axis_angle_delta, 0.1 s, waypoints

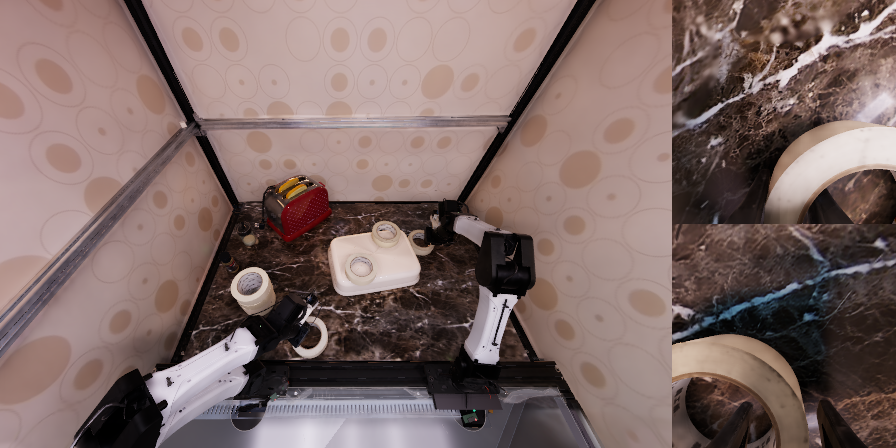R 485 -354 28, 32 -4 -94, -12 -99 0, 44. L 152 173 16, 32 -30 -90, -65 -76 2, 28. Camera -56 65 797, 64 -1 -77, -1 -100 0

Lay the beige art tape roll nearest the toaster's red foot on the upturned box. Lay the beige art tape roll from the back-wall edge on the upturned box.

right position: 0.2 -0.1 -2.3; rotation: 0.05 0.19 -0.98 0.7; gripper: 0.7
left position: 0.5 -0.2 2.3; rotation: -0.28 -0.96 0.03 2.5; gripper: 0.9
